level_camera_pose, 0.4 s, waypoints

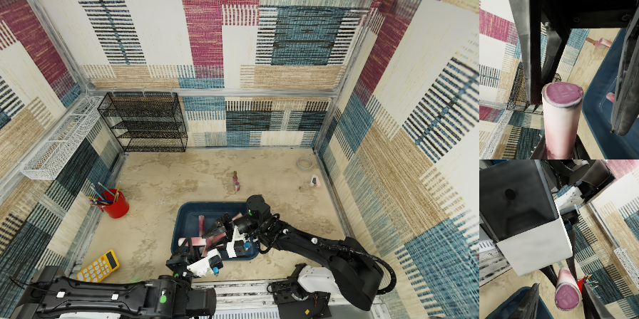R -85 661 238, -91 4 -42, -29 -78 55, 44. L -146 677 239, 2 19 98, 34 92 -19, 24. Camera 911, 1 75 66, 100 -2 0
R479665310409504458471422555044 L464669310502519598534592481024

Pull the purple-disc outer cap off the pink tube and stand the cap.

R476665310408504461473421555044 L463669310502519598534592482000
